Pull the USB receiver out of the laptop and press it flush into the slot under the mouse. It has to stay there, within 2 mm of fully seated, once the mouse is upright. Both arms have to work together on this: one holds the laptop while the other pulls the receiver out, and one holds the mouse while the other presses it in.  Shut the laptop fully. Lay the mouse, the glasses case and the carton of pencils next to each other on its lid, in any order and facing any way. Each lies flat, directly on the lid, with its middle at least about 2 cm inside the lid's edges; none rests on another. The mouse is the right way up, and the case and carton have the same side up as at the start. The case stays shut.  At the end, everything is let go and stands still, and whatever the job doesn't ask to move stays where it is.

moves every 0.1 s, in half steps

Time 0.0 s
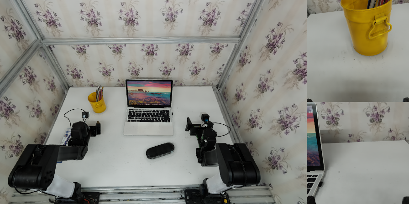C550 R565691376496513599600507503090 L410703376485541590598514510089

R504504497491490491491
R505508495481482482491
R507508495474474475494
R502504498472466471500
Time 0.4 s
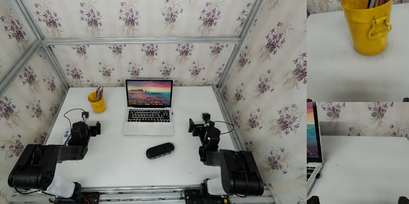C550 R567691376492521597600501508081 L410704376485541590598514510089

R496516497466462470500
R493530491461460469500
R490534487460460469500
R492532483461460469500
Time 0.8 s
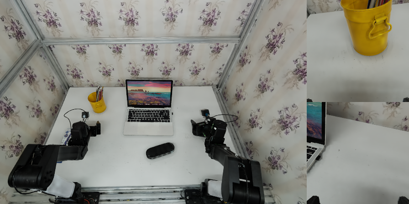C550 R568693376481538591596489524081 L410704376485541590598514510089

R493526481463460469500
R497520480463460469500
R497518480464460471500
R499522478464460471500
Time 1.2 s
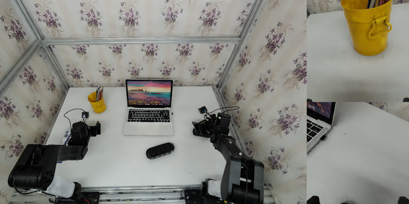C550 R569694376475555580589480542081 L410704376485541590598514510089

R499532474460460471500
R500534470458460471500
R500530472460460473500
R504526471462462473500
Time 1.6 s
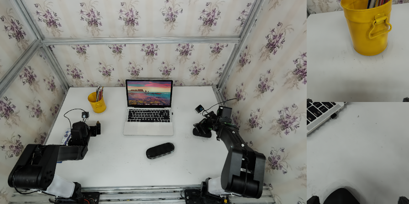C550 R570697375471571564576476560081 L410704376485541590598514510089

R506526469462464471500
R510526468460464469500
R510524468460464469500
R510524468460464469500
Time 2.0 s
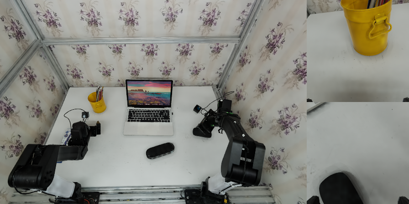C550 R572700374474584548563477574081 L410704376485541590598514510089

R505524465460464469500
R503522463460464469500
R507520465458464469500
R509518464458464469500
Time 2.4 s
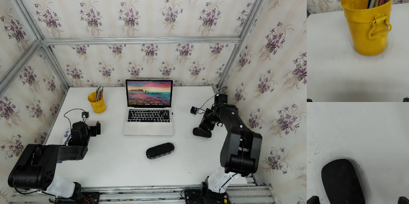C550 R574702373481593530547481586081 L410704376485541590598514510089

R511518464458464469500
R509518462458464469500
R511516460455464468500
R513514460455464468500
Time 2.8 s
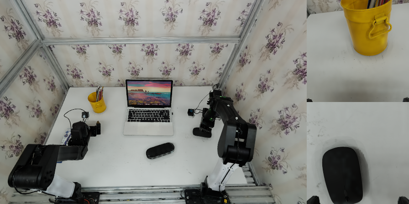C550 R575705372492599514530489595081 L410704376485541590598514510089

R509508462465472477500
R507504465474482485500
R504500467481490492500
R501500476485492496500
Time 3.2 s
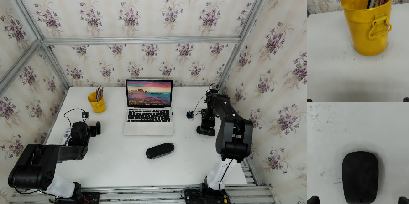C550 R577706370499600505523495597081 L410704376485541590598514510089

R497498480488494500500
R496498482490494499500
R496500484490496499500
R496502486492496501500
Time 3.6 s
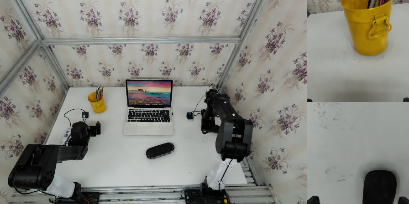C550 R577706368500600501520499598081 L410704376485541590598514510089

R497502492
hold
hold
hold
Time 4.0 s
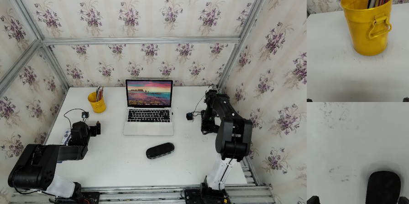C550 R576706367500600499519501598081 L410704376485541590598514510089

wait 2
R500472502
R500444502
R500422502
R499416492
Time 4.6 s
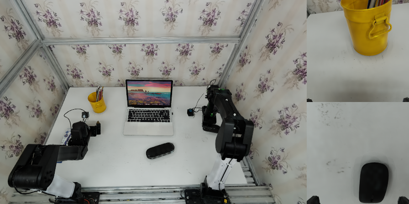C550 R577698370500600502519498598081 L410704376485541590598514510089

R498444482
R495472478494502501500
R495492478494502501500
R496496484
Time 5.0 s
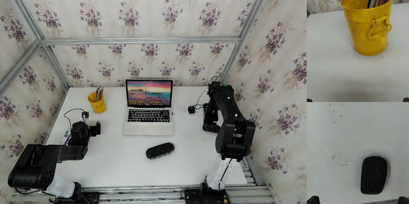C550 R577693369500600500519500598081 L410704376485541590598514510089

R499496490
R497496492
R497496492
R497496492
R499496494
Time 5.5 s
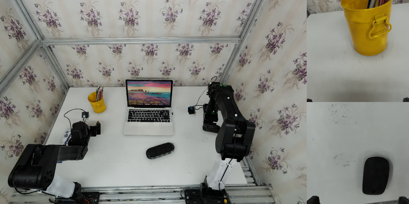C550 R576693368500600499520501598081 L410704376485541590598514510089

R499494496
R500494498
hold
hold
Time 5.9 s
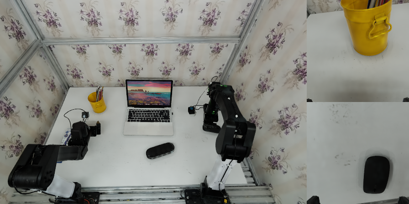C550 R576692368500600500520500598081 L410704376485541590598514510089

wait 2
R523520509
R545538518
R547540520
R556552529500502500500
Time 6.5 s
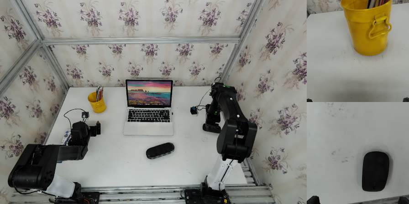C550 R581694368500600501522499598081 L410704376485541590598514510089

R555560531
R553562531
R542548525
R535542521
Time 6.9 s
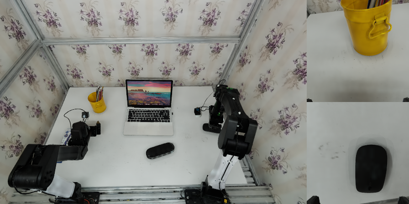C550 R586700371500600500523500597081 L410704376485541590598514510089

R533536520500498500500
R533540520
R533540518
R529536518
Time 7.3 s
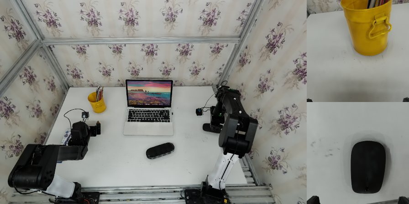C550 R590703372500600500523500597081 L410704376485541590598514510089

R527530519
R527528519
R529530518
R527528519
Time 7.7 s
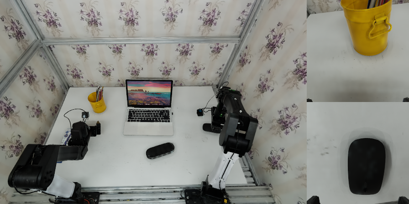C550 R592705372500600500523500597081 L410704376485541590598514510089

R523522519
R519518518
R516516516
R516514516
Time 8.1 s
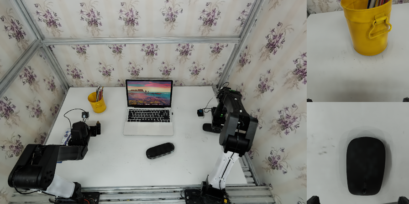C550 R592706373500600500522500597081 L410704376485541590598514510089

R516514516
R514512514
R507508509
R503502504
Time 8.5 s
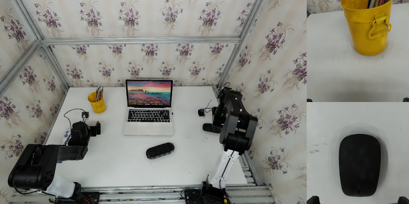C550 R594708374500600500522500598081 L410704376485541590598514510089

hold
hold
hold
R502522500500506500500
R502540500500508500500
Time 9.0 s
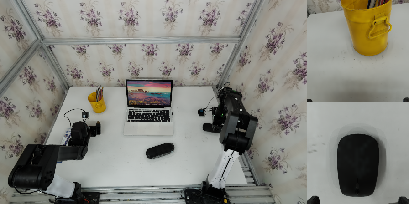C550 R594708375500600501522499598081 L410704376485541590598514510089

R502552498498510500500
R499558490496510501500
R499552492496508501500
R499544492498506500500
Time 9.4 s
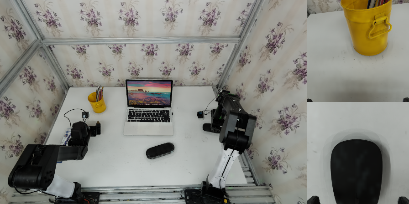C550 R595715375500600501524499597081 L410704376485541590598514510089

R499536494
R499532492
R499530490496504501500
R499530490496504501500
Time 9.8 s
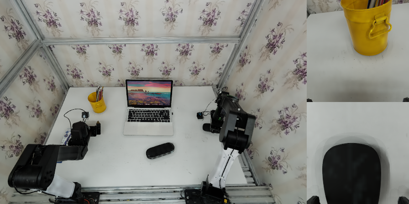C550 R595717376500600502524498597081 L410704376485541590598514510089

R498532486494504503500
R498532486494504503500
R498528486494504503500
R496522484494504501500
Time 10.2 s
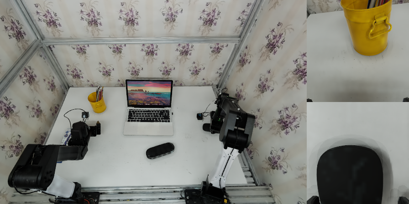C550 R595720376500600502524498597081 L410704376485541590598514510089

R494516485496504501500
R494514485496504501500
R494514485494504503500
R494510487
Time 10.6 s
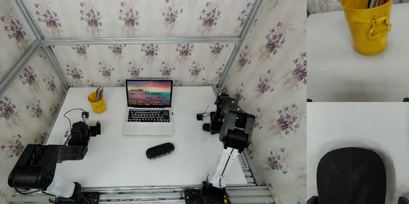C550 R595721376500600501525499597081 L410704376485541590598514510089

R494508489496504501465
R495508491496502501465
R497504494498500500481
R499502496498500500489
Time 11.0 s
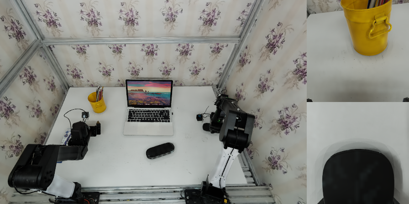C550 R595722375500600500526500597057 L410704376485541590598514510089

R499502496498500500489
R497502496498500500489
R497502496
R499502496
R499502496
R499502496
R499502496
R499502496
R499502496
R499502496
R499478496 L506502499496504503460
R499452496 L514502500493510505460
R473436496 L518502500491512507460
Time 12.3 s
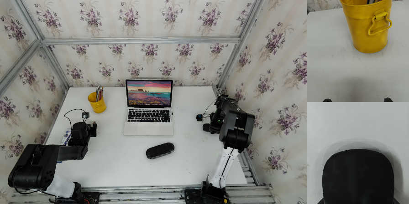C550 R595721374499600499526501596057 L410704376485543589598515509051

R452422502502498500490 L521498503491514507460
R445420513508496499490 L521488507495514507460
R430424518512494498490 L522480511497516506477
R422432521516494498490 L523480509499516506500
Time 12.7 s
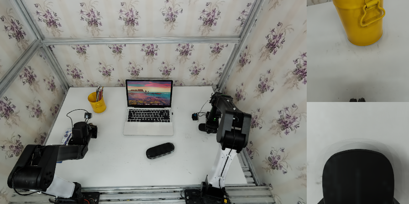C550 R585717372499600494525506597057 L412707375488548587598518503000

R416444517516494498490 L523480509497516506500
R407454515514494498490 L525482509497516506500
R407462511512494500490 L524480511497516506500
R409462512512496500490 L524480511497516506500
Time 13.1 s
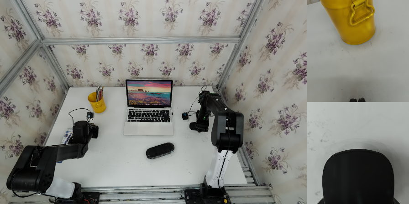C550 R571715372500600495520505598057 L414707375492552585598521497000

R411462512514496502490 L523482509497516506500
R409458514514496502490 L525480509497516506500
R409458514514496502490 L525480507497516506500
R405458517515496504490 L525480509497516506500
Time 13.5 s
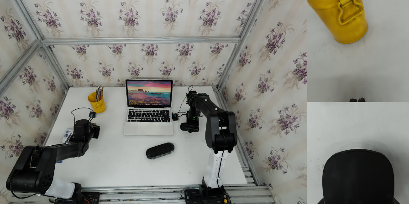C550 R557715371501600495517505598057 L416708375495555583597523491000

R403458517515496504490 L523480509497516506500
R404456521515496504490 L523482509497516506500
R402458523515496506490 L523482509497516506500
R402464521513498506490 L523482507497516506500
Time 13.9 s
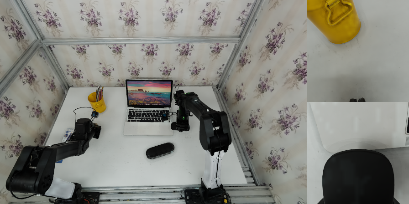C550 R544712371501600497513502599057 L418708375497558581596525485000

R401472517509498507490 L525480507497516506500
R399478516507496505490 L525480507497516506500
R399480514507496505490 L525480509499516506500
R399478514507496505490 L523480509499516504500
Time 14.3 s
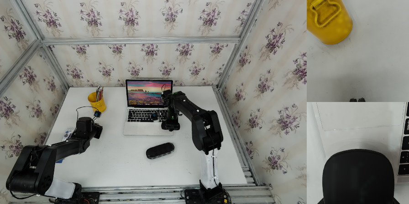C550 R528711372501600499510501599057 L421709375500562579594528478000

R399476512507496507490 L523480509497516504500
R399476512507496507490 L523480509497516504500
R398476510507496507490 L525482507497516506500
R398478510505494507490 L525486505495516507500
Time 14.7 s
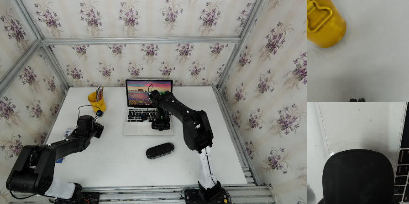C550 R513711372501600500507500600057 L423708375503564577591529472000

R396478508505494505490 L525486505495518507500
R408478506505496505490 L523486507495516505500
R414490504503496506490 L525488507495518505500
R426500502 L527490504493518505500
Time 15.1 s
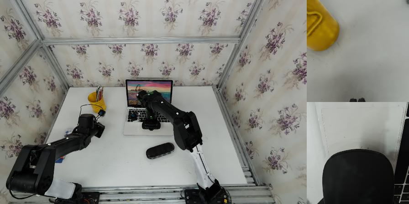C550 R499711373501600501504499600057 L425708376505567574589531466000

R440502504 L525492503493516505500
R456512504501498504490 L525494503493516505500
R468512504 L523498503493516505500
R475512507 L523498503493514505500
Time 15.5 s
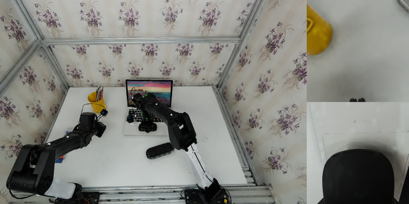C550 R495716372503600499505501600057 L427707376507569572586532460000

R475506509505498505490 L519498504492512503500
R475506509505498505490 L521498503492512503500
R477510509503496506490 L521496503494512503500
R477510511505496505490 L523498503493514505500
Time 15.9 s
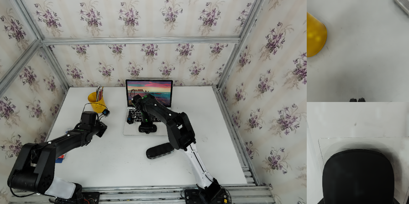C550 R495719372504600497505503600057 L429708376508572569584532456000

R475504511505496507490 L521498503494514503500
R476504513505496507490 L521496505493516505500
R476504513505496507490 L525498503491516505500
R476504513505496507490 L523496503493514505500
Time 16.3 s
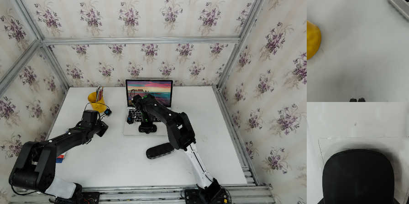C550 R495719372504600497505503600057 L431708376510574566581533451000

R476504513505496507490 L518496502494512503500
R476504513505496507490 L512498500496508501500
R477502511505496507524 L510496503498506500500
R479502509505496507524 L511494505498506498500
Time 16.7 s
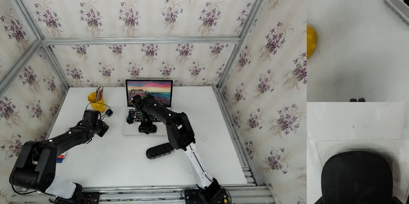C550 R495719372504600497505503600063 L432708375510576565579533449000

R481500509505496507517 L511494507500506498500
R490492503503498504500 L509494505
R492492501 L506498501
R492492499 L504500501
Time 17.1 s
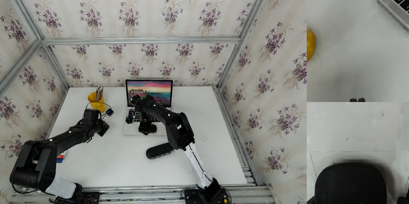C550 R493720373501600499505501600079 L433708376512576564578532447000

R496492501
R500492500
R504492501
R506494499
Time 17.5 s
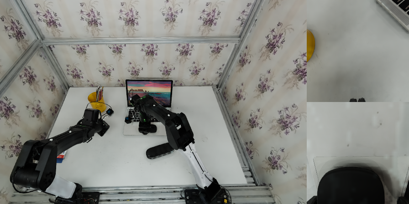C550 R491720373500600500504500600079 L433708376512576564578532447000

R508496499
R508496499
R506496499
R506496499
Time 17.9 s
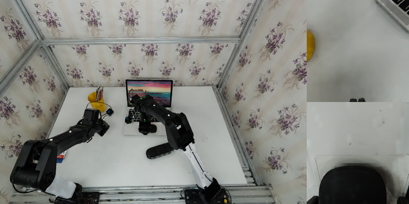C550 R492720373500600499504501600079 L433708376512576564578532447000

R504496499
hold
hold
R502468500
R500438500
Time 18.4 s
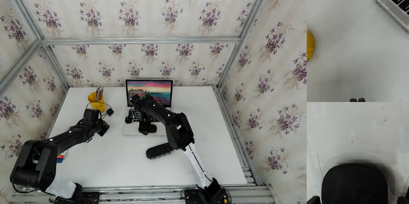C550 R492718373501600499504501600079 L433708376512576564578532447000

R500442502
R524448513504500503460
R555466517503500506460
R561464522503500508464
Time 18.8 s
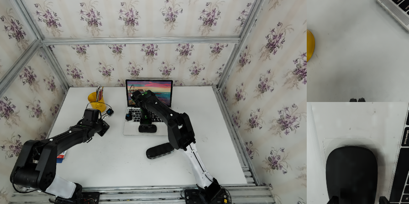C550 R495712374500600499503501600037 L433708376512576564578532447000

R566460542508500513485 L510500501495506505500
R562466552510498517492 L520502499489514510500
R563484550506496517500 L528506498483520512500
R546492538504496514500 L519512489483518512500
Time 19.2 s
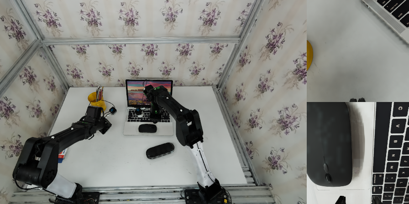C550 R506710380496600500505500600026 L436706378514577562575533442000

R548494540504496514500 L518518483480518513500
R550494540504494516500 L519520479478520513500
R558498545504494516500 L528518482476524515500
R547500536504496514500 L522516481479520511500
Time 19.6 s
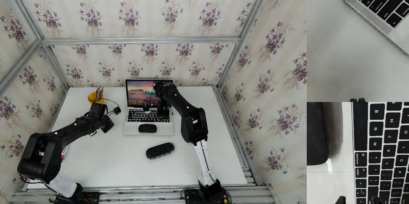C550 R515710387491600500504500600026 L440707379515582555567533433000

R552502539504496512500 L519518479478520513500
R552508539502496512500 L519520477476522513500
R558512545500496514500 L526520480474524516500
R546514538500496512500 L519518479479520511500
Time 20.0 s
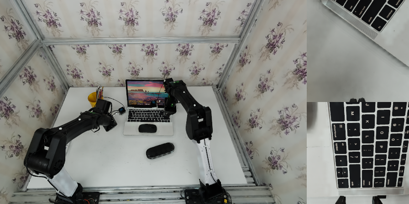C550 R526709395486599503505498600026 L445708379515587546556531423000

R553522535495496511500 L519520475477520511500
R555524533493494511500 L517520474476522513500
R560524538494494513500 L525518478474524516500
R548522526493496511500 L519516477478520513500
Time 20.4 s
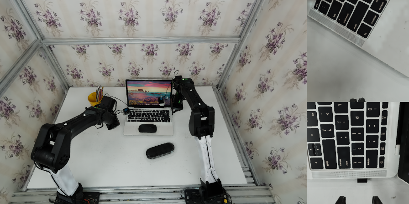C550 R535711401482598503504498600026 L449708379515591539548528417000

R529518506493498507500 L523520473472524516500
R505514491493496505500 L526522470468530520500
R488510489495496505500 L535522473463536523500
R487510492497496504500 L536524467461540525500
